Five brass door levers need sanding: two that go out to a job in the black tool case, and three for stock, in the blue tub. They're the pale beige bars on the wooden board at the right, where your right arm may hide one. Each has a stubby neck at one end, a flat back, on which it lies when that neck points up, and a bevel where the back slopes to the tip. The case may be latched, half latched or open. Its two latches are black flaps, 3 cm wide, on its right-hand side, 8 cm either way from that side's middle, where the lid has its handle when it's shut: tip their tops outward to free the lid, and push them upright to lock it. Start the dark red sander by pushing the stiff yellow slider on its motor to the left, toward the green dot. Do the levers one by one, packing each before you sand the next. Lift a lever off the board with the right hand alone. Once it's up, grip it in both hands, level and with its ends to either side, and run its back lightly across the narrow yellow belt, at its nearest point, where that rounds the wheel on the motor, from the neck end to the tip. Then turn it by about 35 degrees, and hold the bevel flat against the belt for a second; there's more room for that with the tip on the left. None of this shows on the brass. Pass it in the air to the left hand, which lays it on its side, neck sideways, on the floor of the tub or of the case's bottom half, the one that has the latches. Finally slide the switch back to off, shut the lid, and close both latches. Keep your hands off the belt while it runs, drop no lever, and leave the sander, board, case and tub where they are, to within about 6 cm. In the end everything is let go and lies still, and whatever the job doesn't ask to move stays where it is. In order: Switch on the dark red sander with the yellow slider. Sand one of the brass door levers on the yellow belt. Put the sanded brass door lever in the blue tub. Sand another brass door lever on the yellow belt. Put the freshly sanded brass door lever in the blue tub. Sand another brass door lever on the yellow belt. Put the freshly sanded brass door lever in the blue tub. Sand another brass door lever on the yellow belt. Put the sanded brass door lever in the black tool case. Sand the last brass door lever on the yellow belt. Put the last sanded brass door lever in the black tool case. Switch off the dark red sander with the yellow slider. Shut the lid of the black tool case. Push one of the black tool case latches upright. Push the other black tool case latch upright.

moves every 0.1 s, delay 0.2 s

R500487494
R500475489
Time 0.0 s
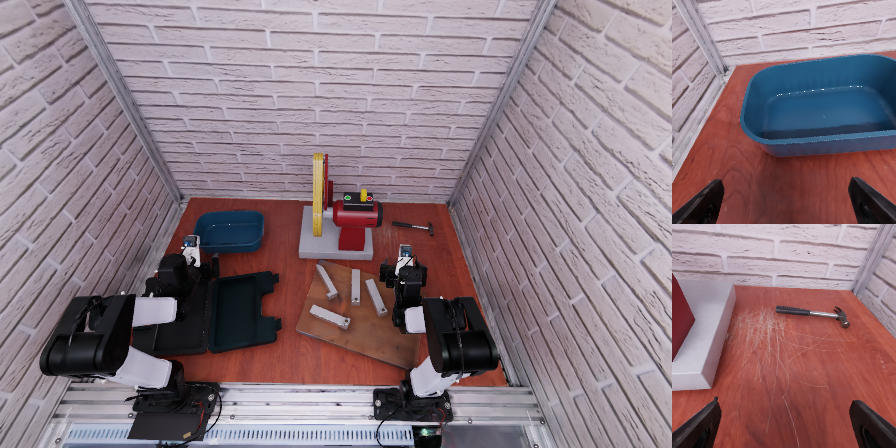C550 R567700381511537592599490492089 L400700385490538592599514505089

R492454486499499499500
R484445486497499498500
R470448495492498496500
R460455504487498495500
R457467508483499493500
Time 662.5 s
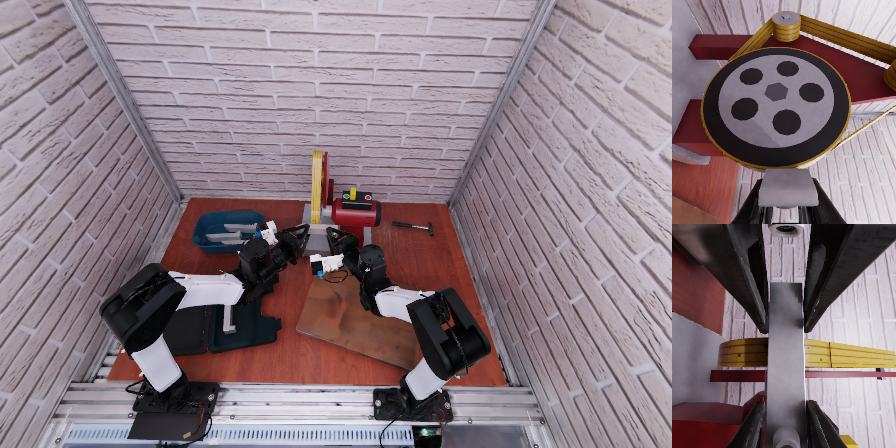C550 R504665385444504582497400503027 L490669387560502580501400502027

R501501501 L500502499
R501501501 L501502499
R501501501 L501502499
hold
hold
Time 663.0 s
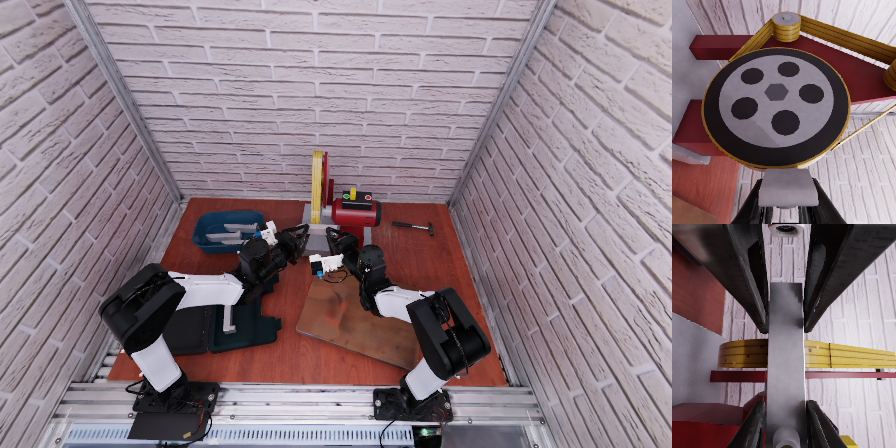C550 R504665385444504583497400503027 L490669387560502580501400502027

hold
hold
hold
hold
hold
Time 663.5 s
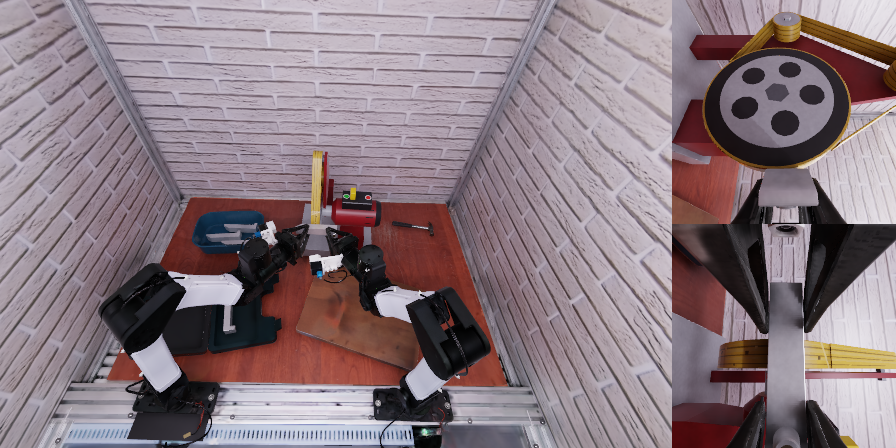C550 R503665385444505583497400503027 L490669387560502580501400502027

hold
hold
hold
hold
hold
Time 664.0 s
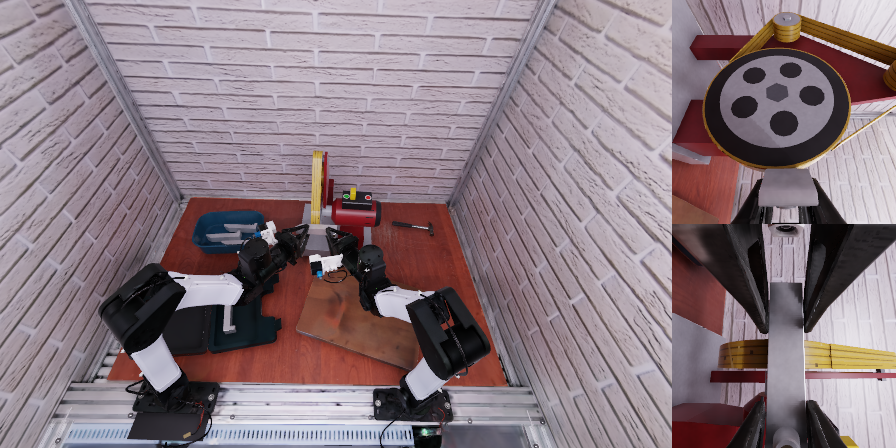C550 R503665385444505583497400503027 L490669387560502580501400502027

hold
hold
hold
hold
hold
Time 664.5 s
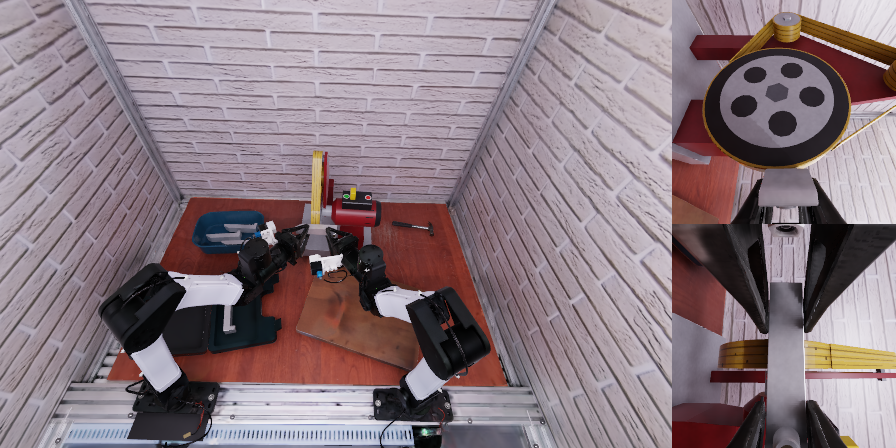C550 R503665385444505583497400503027 L490669387560502580501400502027

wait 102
R505500503501501501490 L504499500501501500500
R509499505502501501490 L508497499502501501500
R514498506502502501490 L512497499
R517496506503503501490 L516495498502502501500
R519491506504503502490 L518489498503503499500
R520488505505503502490 L519486499504503498500
R500500500500500500490 L500500500500500500500
R500500500 L500500500
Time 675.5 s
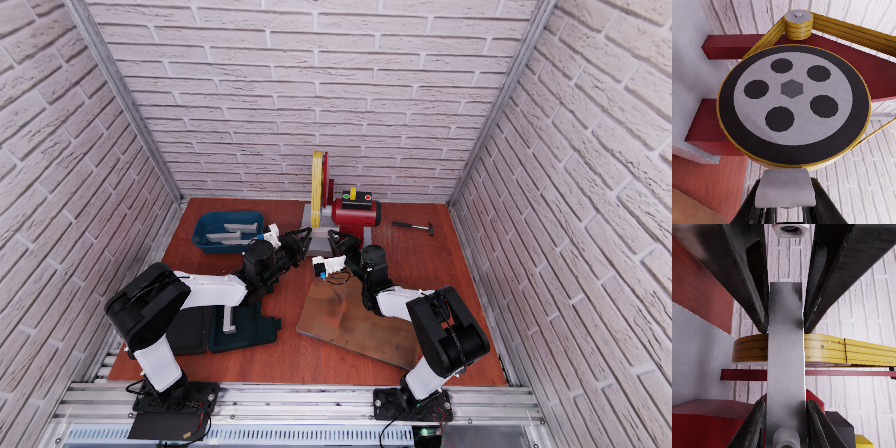C550 R505669385442508581496400507027 L492672387559506581505400504028

R498497500 L498497500
R499497501 L499497500
R499497501 L499497500
R499497501 L499497500
R499497501 L499497500
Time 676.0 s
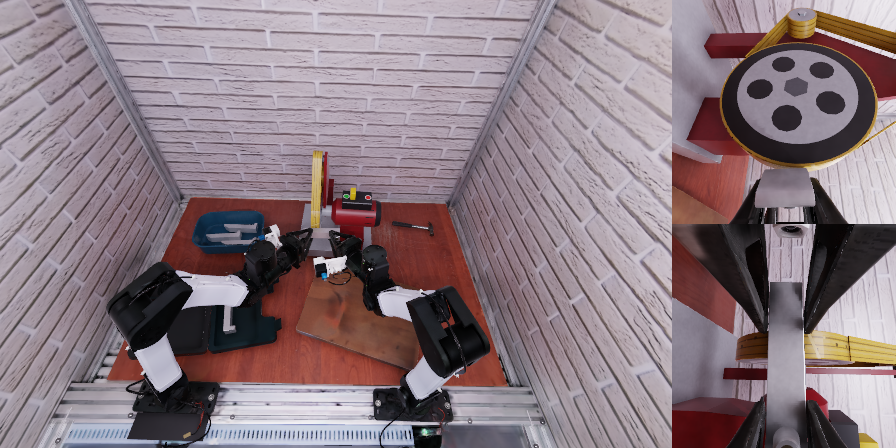C550 R506670385442509581496400508027 L492673387558506581505400504028

R499497501 L499497500
R500496501 L499496500
R500496501 L500496500
R500496501 L500496499
R500496501 L500496499
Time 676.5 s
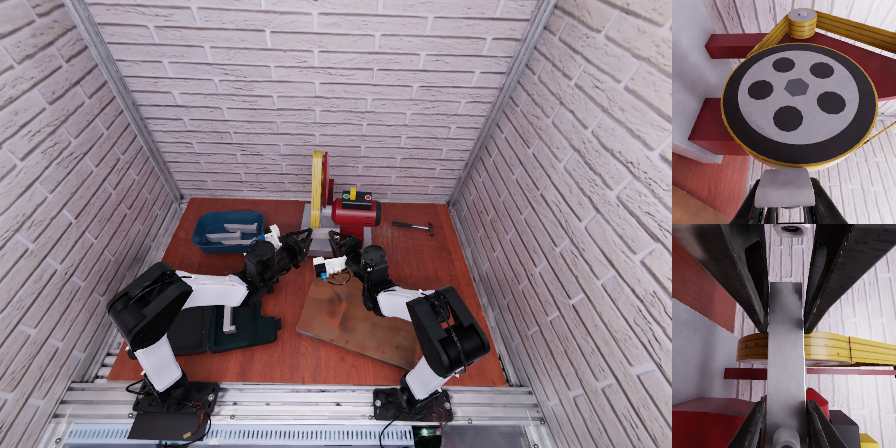C550 R506670385442509581496400508027 L492673387559507581505400504028

R500496501 L500496500
R500496501 L500497500
R501497500 L500497500
R501497500 L501497500
R501497500 L501497500
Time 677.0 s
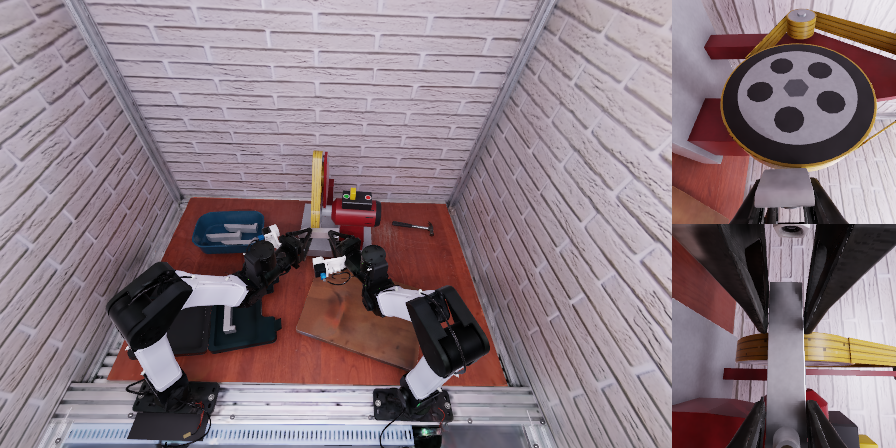C550 R505670385442509581495400507027 L492673387559506581505400504028

R501498500 L501498499
R501498500 L501498500
R501498500 L500498500
R501498500 L500498500
hold
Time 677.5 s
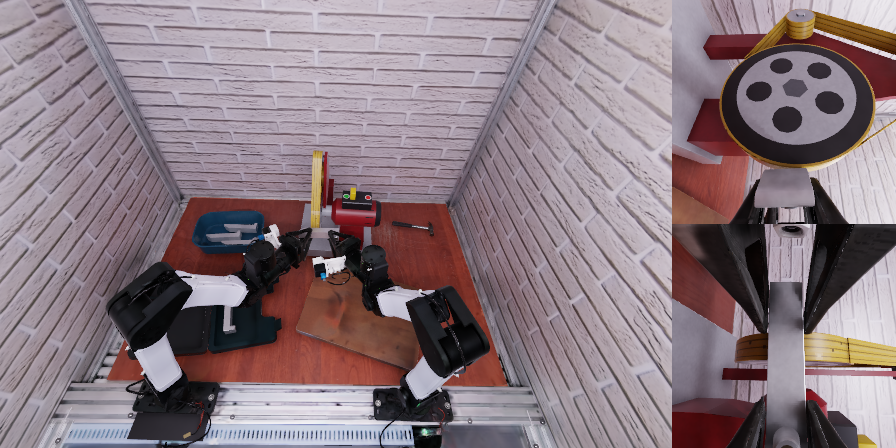C550 R505669385442509581495400507027 L492673387559506581505400503028

hold
hold
hold
hold
hold
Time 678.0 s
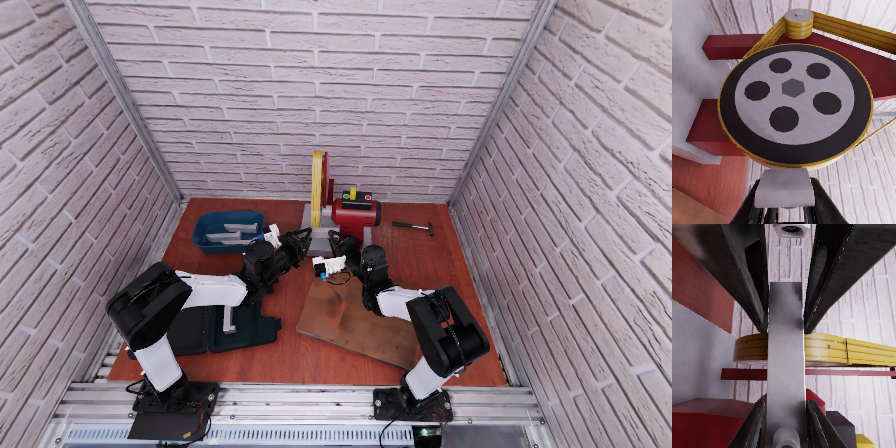C550 R505669385442508581495400507027 L492673387559506581505400503028

hold
hold
hold
hold
hold
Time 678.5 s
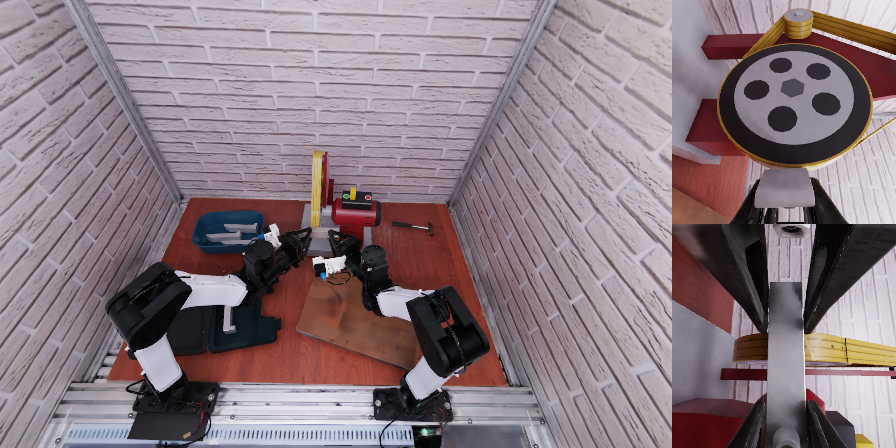C550 R505669385442508581495400506027 L492673387559506581505400503028

hold
hold
hold
hold
hold
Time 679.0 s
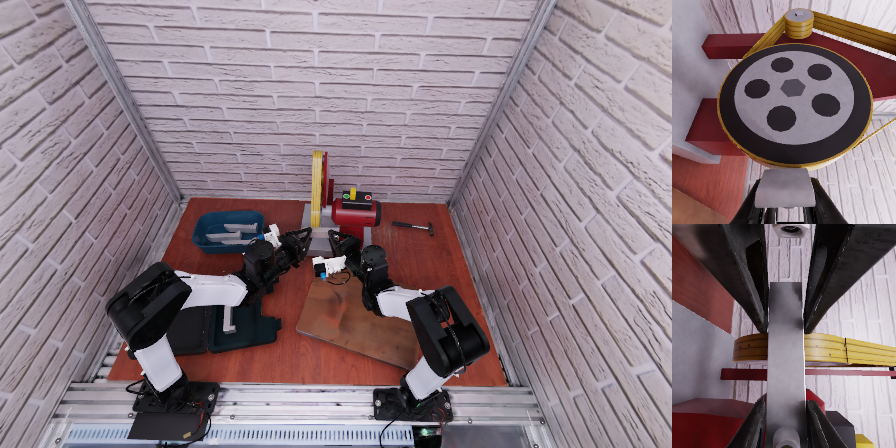C550 R505669385442508581495400506027 L492673387559506581505400503028

hold
hold
hold
hold
hold
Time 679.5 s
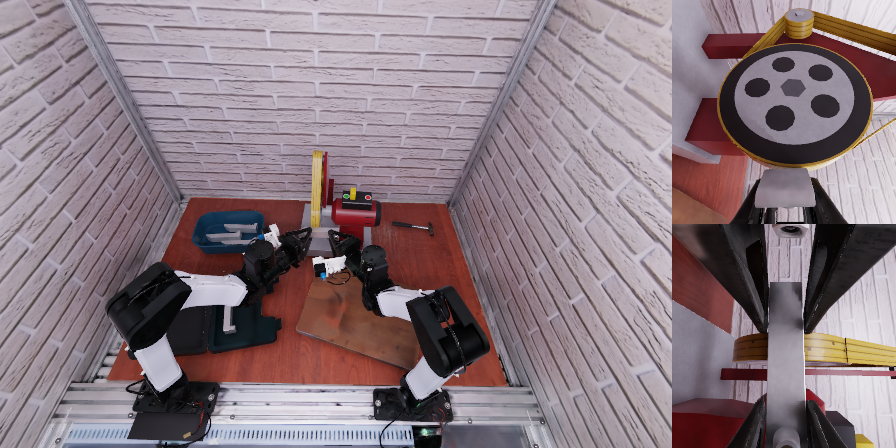C550 R505669385442508581495400506027 L492673387559506581505400504028

hold
hold
hold
hold
hold
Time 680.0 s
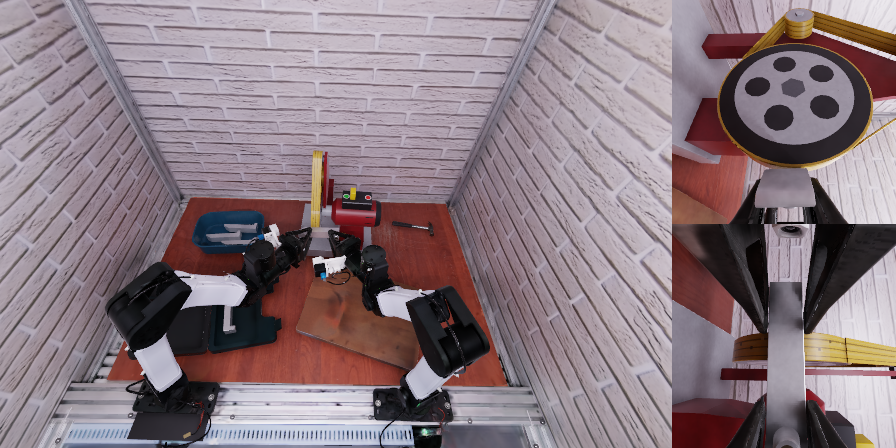C550 R505669385442508581495400506027 L492673387559506581505400504028

hold
R501496498502501501490 L501495499502500498500
R502493497505501503490 L502490497505500496500
R504489498505501503490 L504486498505500496500
R506487499504501502490 L506485499504500497500
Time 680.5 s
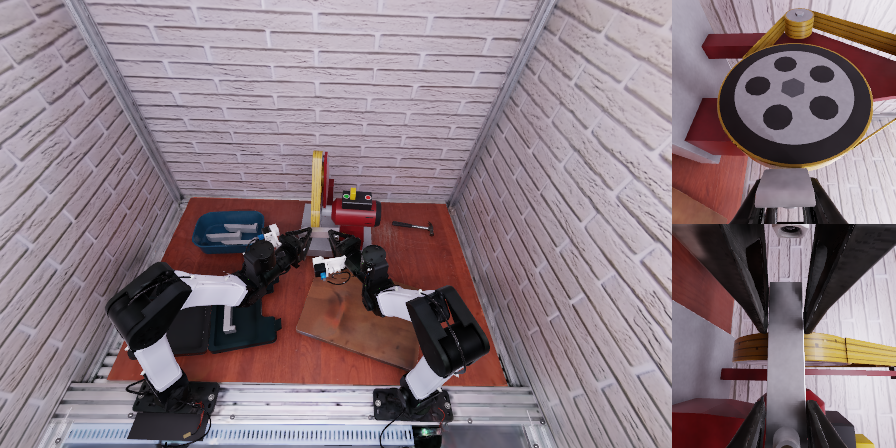C550 R505669385442507581496400506027 L492672387559505581504400503028

R508491501 L508490502503500499500
R510494502 L510492503
R511497502 L511496503
R512498502 L512496503
R514497502 L514496503503499499500
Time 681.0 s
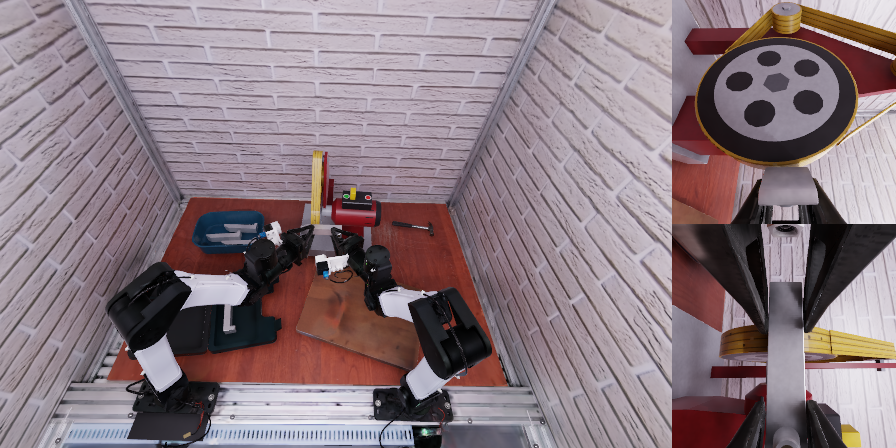C550 R507666385442504582498400503027 L494669387560502580502400501027

R515497501 L514495504503499498500
R515496501 L515495504503499498500
R514496501502502499490 L514494505504499498500
R511496498502504499490 L511495503504501499500
R509496494502507499490 L509495502504503499500
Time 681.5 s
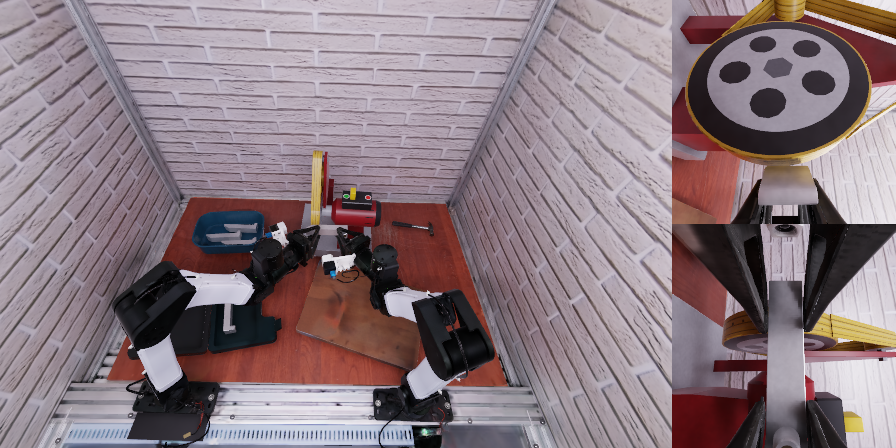C550 R512666386442504581499400504027 L498669387560503580503400502027

R506496486502513499490 L506495497504509499500
R504500479501518500490 L505499492503515499500
R500503478500524500490 L502502491502521500500
R495504478499526500490 L498503491502524500500
R494504484499518500490 L497503493502518500500
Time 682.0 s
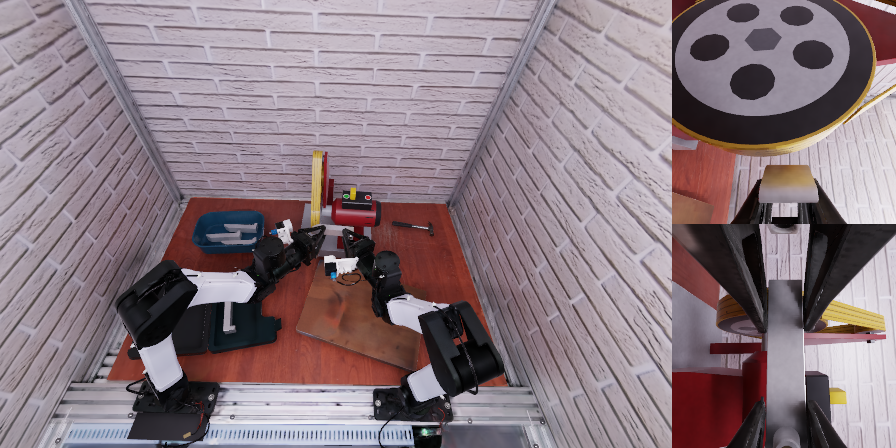C550 R516664382454502589499400502027 L503667385569501572502400500027

R493504486498517500490 L497503493502519500500
R492504487498516500490 L497503494502518500500
R493504488498516500490 L497503495502518500500
R493504491498515500490 L498503497501516500500
R493504494498514500490 L499503500501515500500
